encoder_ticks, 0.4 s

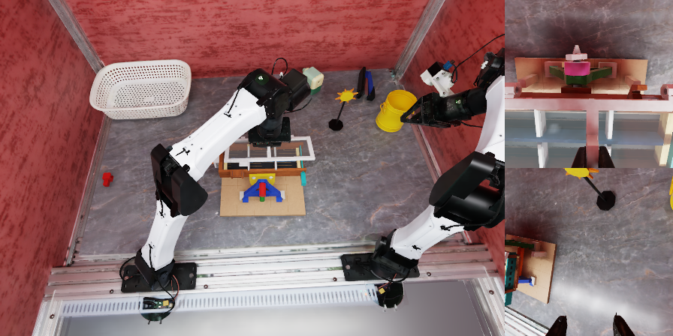R joints -31 96 102 -90 -35 -31, 311 -376 252, 37 44 -82, 12 -90 -43, 32. L joints -49 125 135 -91 -8 -47, 299 -15 193, 19 -2 -98, -4 -100 1, 8. Camera -133 34 831, 49 0 -87, -5 -100 -2
1694,3142,3208,1024,1647,1696,32,1486,3465,3580,1008,1958,1511,8

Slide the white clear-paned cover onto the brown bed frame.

1694,3142,3208,1024,1647,1696,33,1482,3460,3584,1017,1967,1512,0
